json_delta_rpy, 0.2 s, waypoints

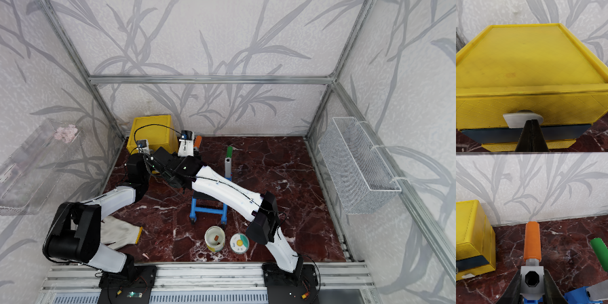R 364 59 316, 90 -15 -40, -15 -99 2, 22. L 459 280 189, 95 10 -30, 10 -99 0, 0. Camera -119 -61 903, 63 -1 -77, -1 -100 1

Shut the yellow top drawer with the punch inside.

{"right": {"grip": 0.13}, "left": {"position": {"x": -31.7, "y": 1.5, "z": 4.3}, "rotation": {"roll": 0.5, "pitch": -0.5, "yaw": 1.1}}}
